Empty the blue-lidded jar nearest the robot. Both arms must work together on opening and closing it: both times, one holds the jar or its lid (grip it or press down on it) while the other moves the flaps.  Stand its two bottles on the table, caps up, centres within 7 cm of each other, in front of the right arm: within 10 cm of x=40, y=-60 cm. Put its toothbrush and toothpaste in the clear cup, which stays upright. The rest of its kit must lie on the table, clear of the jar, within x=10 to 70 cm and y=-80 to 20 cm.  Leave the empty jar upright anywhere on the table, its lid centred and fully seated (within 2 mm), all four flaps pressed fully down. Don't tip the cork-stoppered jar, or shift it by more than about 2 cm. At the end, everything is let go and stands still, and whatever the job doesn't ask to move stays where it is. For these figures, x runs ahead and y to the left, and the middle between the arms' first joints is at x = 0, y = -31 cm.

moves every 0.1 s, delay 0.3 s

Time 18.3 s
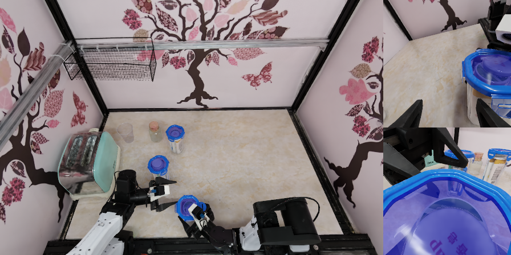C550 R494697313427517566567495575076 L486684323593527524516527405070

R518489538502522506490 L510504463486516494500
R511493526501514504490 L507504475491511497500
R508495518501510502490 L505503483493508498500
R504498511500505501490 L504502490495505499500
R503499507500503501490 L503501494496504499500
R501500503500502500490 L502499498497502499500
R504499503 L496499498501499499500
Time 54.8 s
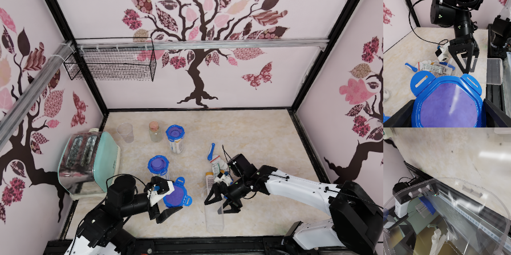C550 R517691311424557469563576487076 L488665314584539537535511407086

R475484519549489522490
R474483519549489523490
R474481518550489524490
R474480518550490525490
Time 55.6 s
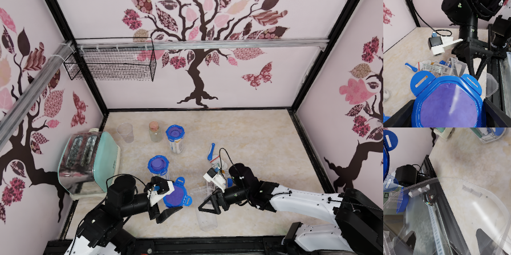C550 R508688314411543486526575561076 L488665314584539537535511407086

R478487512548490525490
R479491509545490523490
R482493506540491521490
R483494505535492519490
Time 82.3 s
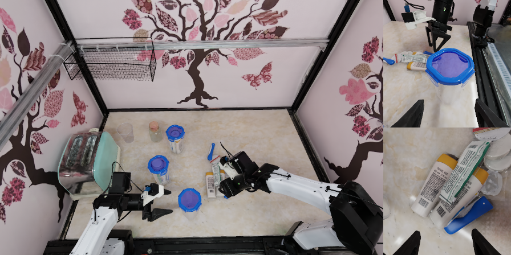C550 R535704340463590521582521553064 L481683314593535513515497401067

R488487550494524491500
R487488548496522493500
R487490543500518495500
R488491540502515497500
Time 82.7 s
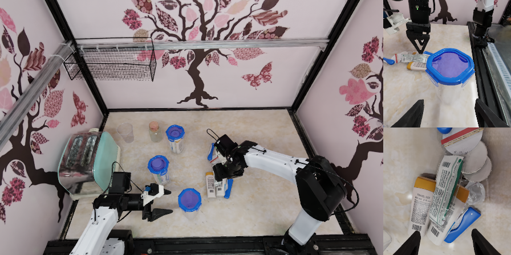C550 R532704351483598511595513529064 L481683314593535513515497401067

R490492535505511498500
R491493532507509500500
R493492527508506501500
R494490525510505502500
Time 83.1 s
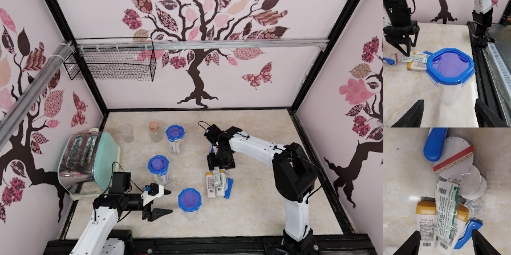C550 R529705360492600503599507513064 L481683314593535513515497401067

R493488526511504503500
R492487526511503503500
R492487526512503503500
R492487527512503503500
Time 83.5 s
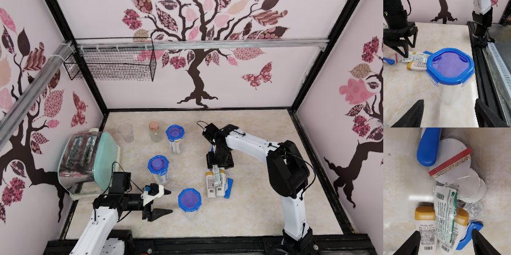C550 R529706361495600499599505509064 L481683314593535513515497401067

R492489524511502503500
R494492518508501503500
R495495512506501503500
R497497506503500502500
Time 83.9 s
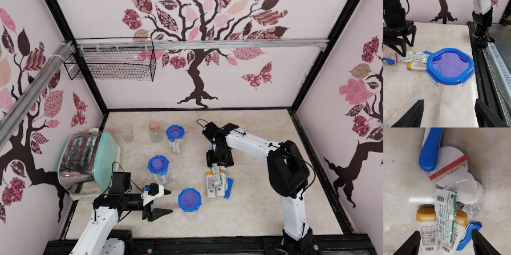C550 R528705363495600503600505508064 L481683314593535513515497401067

R498498502
hold
R500498499
R500499498
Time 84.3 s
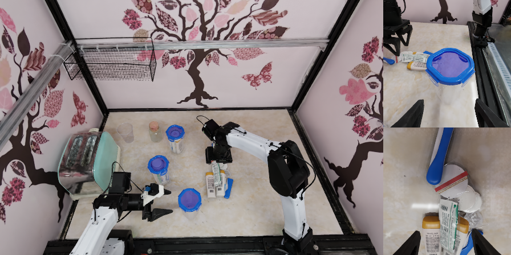C550 R527703367493599509600506507064 L481683314593535513515497401067

R500498498
R500499498
R500499498
R500499498
R500499498
R500499498
hold
R500499498
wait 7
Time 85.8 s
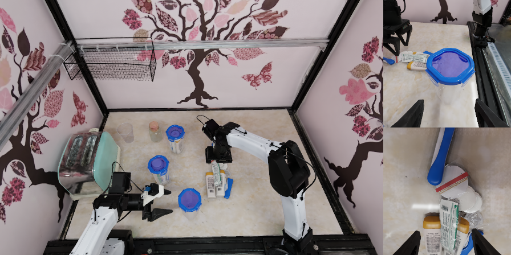C550 R527703367493599509600507507064 L481683314593535513515497401067

R507502495497502490500
R514503490494503480500
R514504492494504475495
R510511493493503473495
R511516491492503472500
R513515491492503472500
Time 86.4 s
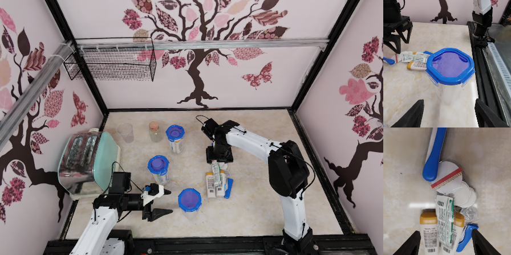C550 R528701366499600508600500506063 L481683314593535513515497401067

R505514497495502476500
R497515503498501480500
R498514503499501486500
R504513499498501489500
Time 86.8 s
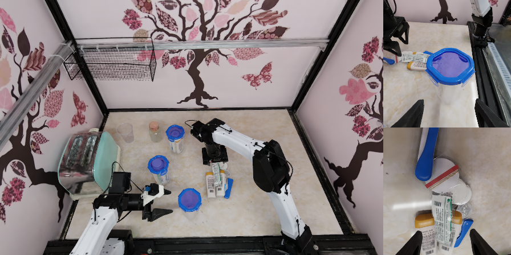C550 R527703366519598503598480505060 L481683314593535513515497401067

R508511499499501492500
R504510504501501495500
R504517505501501495500
R505524503500501495500
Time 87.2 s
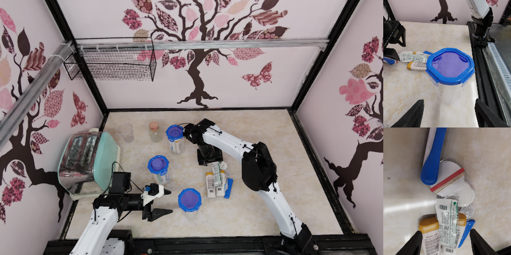C550 R524704367528596503596472506060 L481683314593535513515497401067

R507529502500501494500
R508531501499501494500
R507528502500501495500
R506526503500501495500
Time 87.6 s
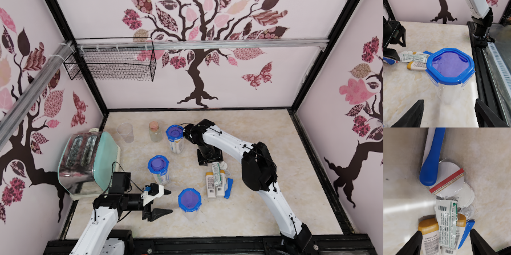C550 R524705367528596503596472506060 L481683314593535513515497401067

R506524502500500495500
R506522501500500495500
R507520501499500494500
R506517502500501495500
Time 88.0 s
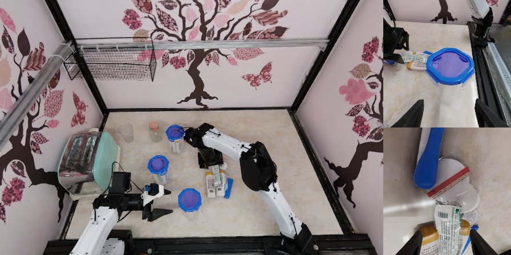C550 R525710366529596502595471506060 L481683314593535513515497401067

R505514503500501495500
R505514502500500495500
R506514502500500495460
R506514502500501495460
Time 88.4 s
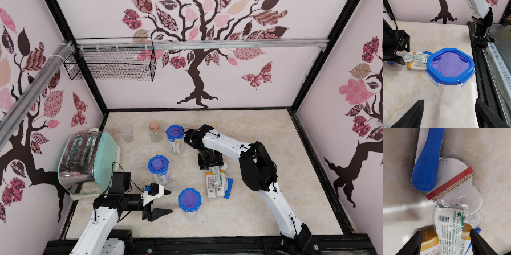C550 R526712366530596502595470506060 L481683314593535513515497401067

R505513501499501495460
R504510500499501496479
R503505500499500498492
R502503499
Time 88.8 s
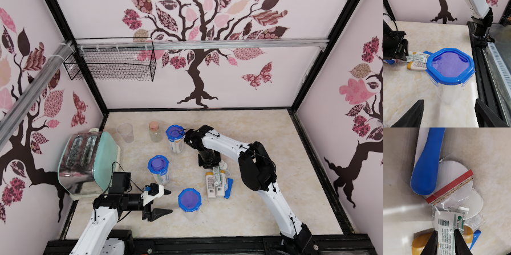C550 R526713366531595503595468506014 L481683314593535513515497401067

R508498498498499498500
R513493498497498497500
R518483501498499498500
R522472504499500500500
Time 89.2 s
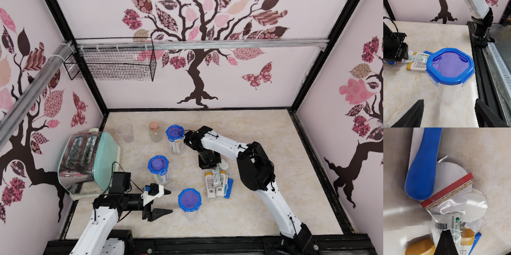C550 R527714366533594503594467505000 L481683314593535513515497401067

R518473504
R511474502
R504475499
R501476498502498502500
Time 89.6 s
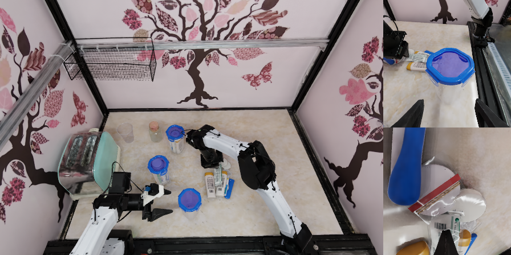C550 R530714367535594500594465505000 L481683314593535513515497401067

R500476498502498502500
R500476498502498502500
R500478499502498502500
R499484500502499502500
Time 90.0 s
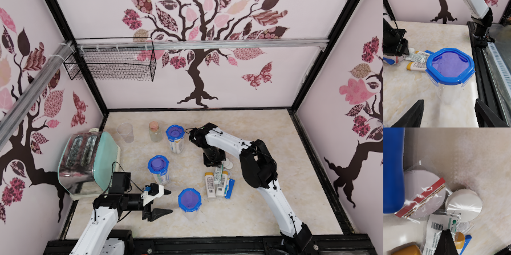C550 R533713368536593499593464504000 L481683314593535513515497401067

R499493499
hold
R499503499
R499503500
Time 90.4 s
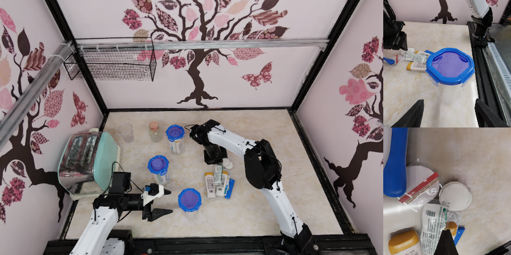C550 R533707368534594502594466505000 L481683314593535513515497401067

R499503500
R498503500
R499503500
R498502501
R499502501
R499502501
R499502501
R499502501
R499502501
R499502501
R499502501
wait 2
R486495492500500509516
R472488483499501519516
R466482466498500525528
R463471455498500530517
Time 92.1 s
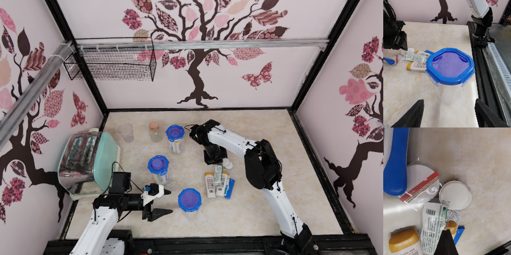C550 R533707368533594502594467505001 L481683314593535513515497401067

R465470453499500530525
R466476456498500528517
R470488465498500524509
R474497471498500520500
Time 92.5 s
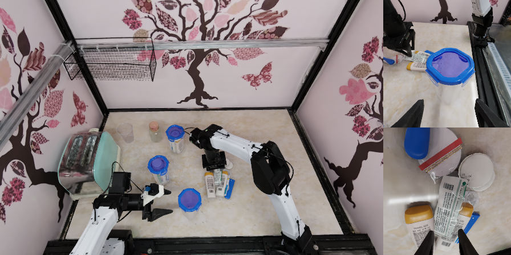C550 R527705357517599498598484508035 L481683314593535513515497401067

R483505477497501515500
R490509481497501510500
R493504489498501508500
R493498495500501507500
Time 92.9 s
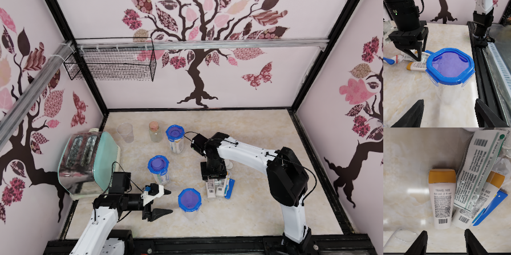C550 R521703344499600494600502510047 L481683314593535513515497401067

R492492499501501506500
R493490500502501506500
R495490499501501505500
R495490499501501505500
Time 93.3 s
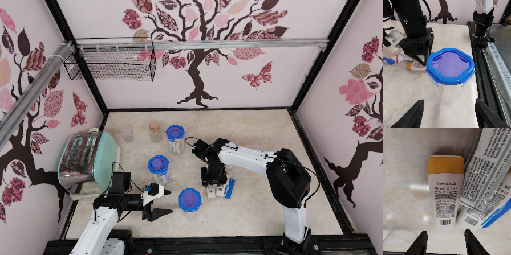C550 R520707341495599491599506510047 L481683314593535513515497401067

R496491498501501504500
R498495498
hold
R501502499
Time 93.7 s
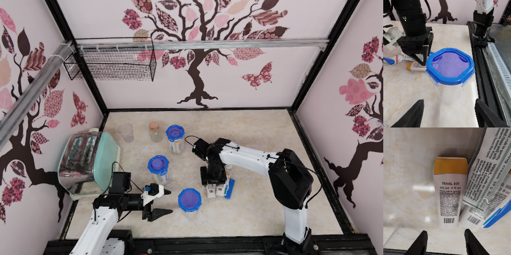C550 R519705341492599493599509509047 L481683314593535513515497401067

hold
hold
hold
hold
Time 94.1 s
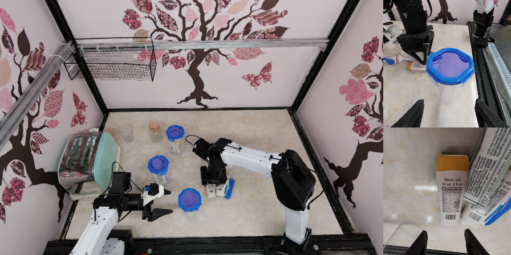C550 R519704340491599493599510509047 L481683314593535513515497401067

R499512500497501497500
R498523500495501494500
R498531500494501493500
R497535501493501492500
R497530501495501494500
R496524502496500495500
R496519502497500496500
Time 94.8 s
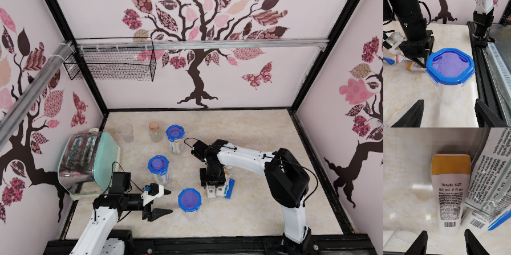C550 R519710340495599489600506507047 L481683314593535513515497401067

R496516502497500497500
R497512501498500497500
R498509501
R498507501
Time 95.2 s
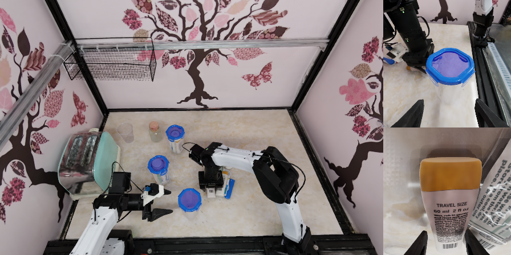C550 R519716340499599485600502507047 L481683314593535513515497401067

R498506501
R498507501499500499479
R498506501499500499479
R499506500499500499487
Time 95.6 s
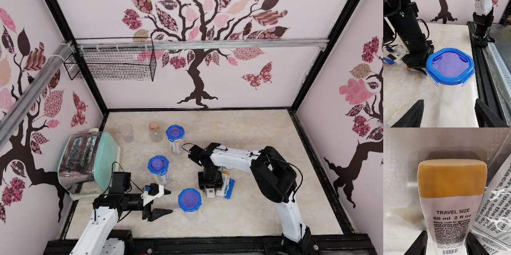C550 R519717340500599484600501507047 L481683314593535513515497401067

R500506500499499499488
R501506499499499499488
R501506499
R501506499
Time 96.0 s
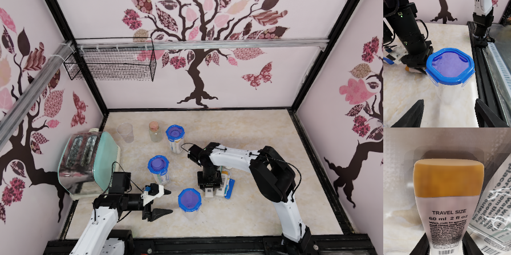C550 R518717340500599484600501506038 L481683314593535513515497401067

R501506499
R501505499
R501501499500500500490
R501496499501500501490
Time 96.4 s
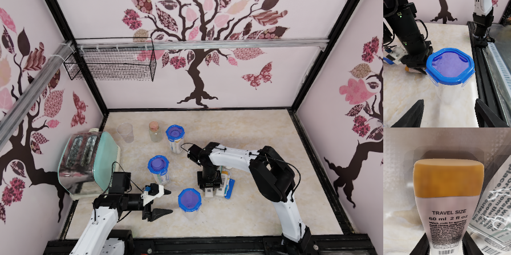C550 R518717340500599484600501506038 L481683314593535513515497401067

R501487499503499503490
R501477499505499505490
R501465499507499508490
R500452500509500510490
R498457502508500510490
R499469502506500507490
R501484500503500503490
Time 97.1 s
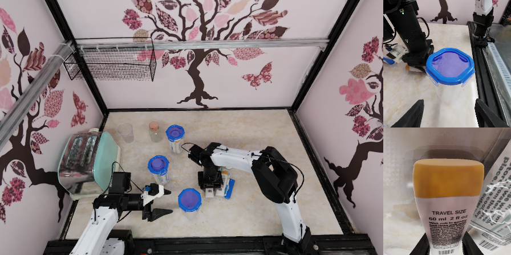C550 R518715339498599486600503507038 L481683314593535513515497401067

R503490499
R503490499
R503490498
R502490499
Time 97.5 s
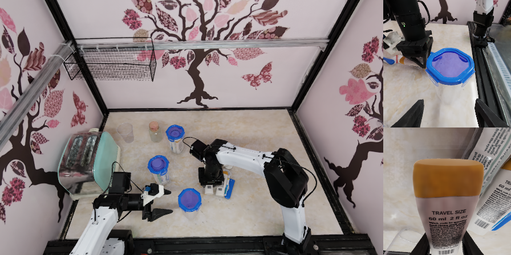C550 R517708340493599491599508507038 L481683314593535513515497401067

R501490500
R500493500
R501497500
hold
hold
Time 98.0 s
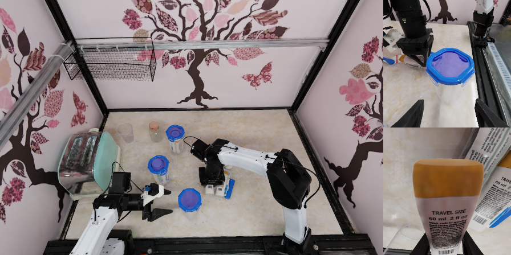C550 R518706340491599492599509507038 L481683314593535513515497401067

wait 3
R496491510508497506490
R493481519516495512490
R494466527524493517490 L498504502494497502500
R494454534530492521490 L497507503489494504500
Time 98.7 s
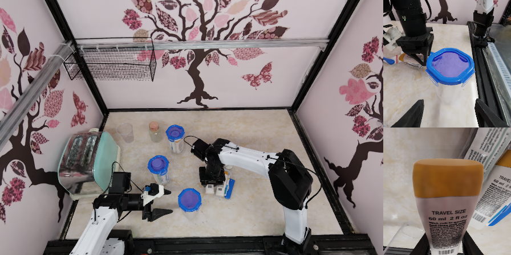C550 R518705340491599492599510507038 L481683314593535513515497401067

R498451542534491522490 L495495517488486508500
R501453546536491521490 L493481531490479511500
R504459550537491519490 L501459547495475512492
R504461553539491519490 L510444558500473512492
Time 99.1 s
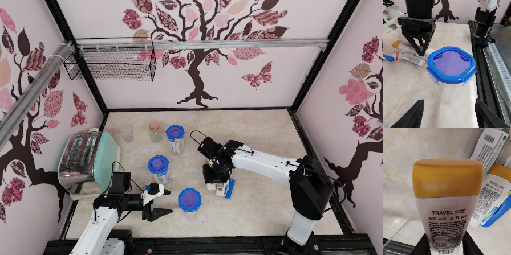C550 R519696343477597508596522516038 L480684314592537514518492402067

R507462556541491518490 L522451565498473511489
R509461557543491517490 L528462571496471509493
R510460556545491517490 L532489575492470510490
R511459554547490516490 L532504575492470511493
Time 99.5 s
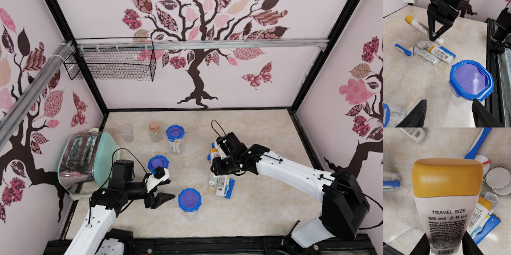C550 R525688353459585533590531530038 L483673325583549527535491407058

R514460551549489514490 L531515573493469511491
R516460548551489513490 L530515571495470511494
R518459544553488510490 L530520569496471511491
R519459540555488508490 L529526567495471512494
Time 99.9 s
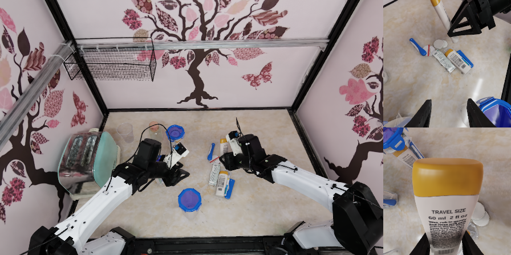C550 R534686365449566556585529543038 L495674343568565534555485418046

R521470535551488505490 L527532562494472512494
R523482529548488502490 L524535558493472513500
R528495525539488501490 L523537555492474514500
R531503523533489500490 L523538553491475515500
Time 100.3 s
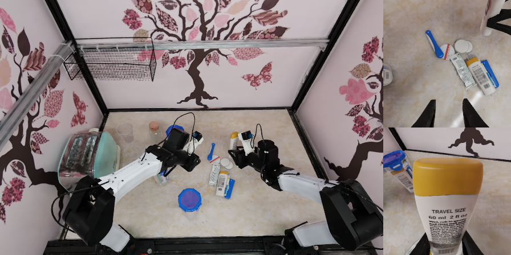C550 R545686376442539571581517556038 L505685361548579539575486435035

R539504525526491500490 L523535549492478513500
R545506526521493499490 L521533543493480512500
R547499529519495499490 L517525535496484510500
R546496528517496499490 L515518530497486508500
